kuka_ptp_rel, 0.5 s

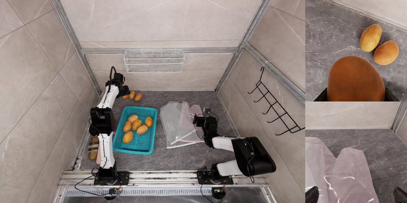R joints 7 82 18 45 14 2, 374 -300 122, 94 -13 -32, -12 -99 5, 92. L joints -2 128 122 -53 -1 -20, 559 289 167, 52 0 -85, 27 -95 17, 62. Camera -128 60 879, 65 0 -76, -1 -100 -1

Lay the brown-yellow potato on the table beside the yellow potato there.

L: PTP_REL {A1 2.37, A2 13.82, A3 18.51, A4 -2.28, A5 0.47, A6 -0.03}
L: GRIP(58.0)
